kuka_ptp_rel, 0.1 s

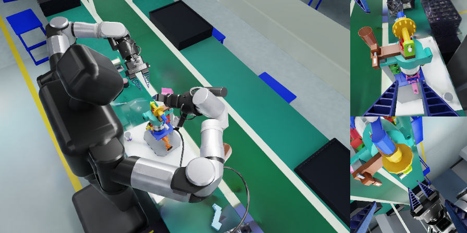R joints -88 -73 67 -104 -145 61 68, 313 -11 424, -25 73 -64, -80 21 56, 102. L joints -31 88 -22 -114 -41 -64 -13, 294 137 368, -8 -83 -56, -99 13 -6, 34. Camera 26 -536 1228, 29 45 -84, 83 -55 0

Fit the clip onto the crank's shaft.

R: PTP_REL {A1 -0.01, A2 -0.09, A3 -0.01, A4 -0.22, A5 -0.02, A6 -0.27, A7 0.23}
R: GRIP(102.4)
L: PTP_REL {A1 4.51, A2 2.49, A3 2.15, A4 -1.20, A5 0.82, A6 1.29, A7 4.93}
L: GRIP(33.0)
